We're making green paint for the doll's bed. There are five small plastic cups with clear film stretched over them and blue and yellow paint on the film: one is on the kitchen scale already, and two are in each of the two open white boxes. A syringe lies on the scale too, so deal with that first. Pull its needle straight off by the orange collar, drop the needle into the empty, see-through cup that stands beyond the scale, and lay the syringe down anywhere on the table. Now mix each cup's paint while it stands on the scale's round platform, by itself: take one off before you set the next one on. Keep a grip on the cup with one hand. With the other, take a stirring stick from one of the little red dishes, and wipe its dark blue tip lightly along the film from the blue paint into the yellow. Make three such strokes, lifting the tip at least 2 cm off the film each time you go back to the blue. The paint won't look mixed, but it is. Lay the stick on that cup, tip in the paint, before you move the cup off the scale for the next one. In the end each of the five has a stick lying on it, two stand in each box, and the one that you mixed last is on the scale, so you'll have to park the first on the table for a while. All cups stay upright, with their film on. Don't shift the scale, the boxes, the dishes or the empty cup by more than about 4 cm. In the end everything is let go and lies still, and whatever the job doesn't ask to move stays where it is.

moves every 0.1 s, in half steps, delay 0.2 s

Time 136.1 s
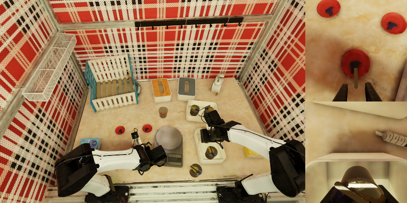C552 R571712349498594533600500505052 L476711331476575562594501535023

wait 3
R500504502
R498510504502500502500
R498514504
R498516502
R498512500500500500514
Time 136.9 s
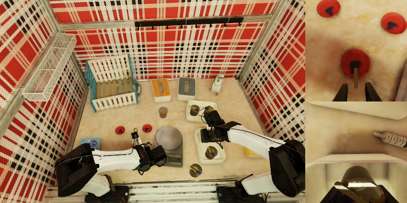C552 R571713350498594534600500504052 L476711331476575562594501535023

R498508500
R498506498498500500505
R498504498
R498502498496500500508
R498500498498500500510
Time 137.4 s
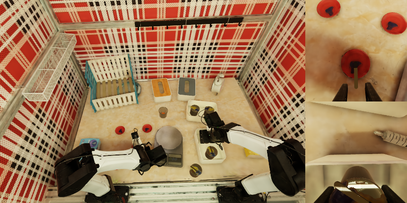C552 R572714350498594535600500504063 L476711331476575562594501535023

R500496496496498498506
R500492494
R503474486492498498500
R505456482490498496500
R503416482488482495500
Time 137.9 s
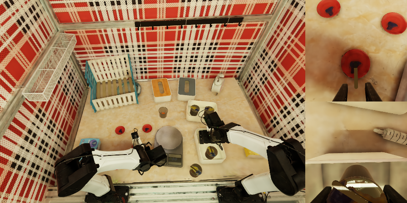C552 R572715349499594533600500504071 L476711331476575562594501535023

R503384482484466497500
R497382528490424502500
R493400566494386506500
R502442590492366504500
R503476594488356501500
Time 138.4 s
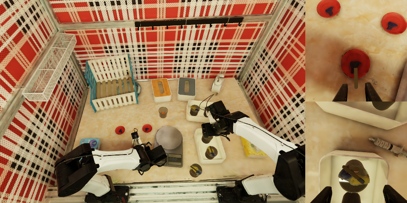C552 R573697353495595530598499520071 L476711331476575562594501535023

R508496588486356501500 L506514502502498496500
R512500581484360501500 L512526505504496492500
R514514581486368501500 L514544505504496492500
R518528579486378501500 L514554505504496492500
R509542561490418502500 L504550500502498498500
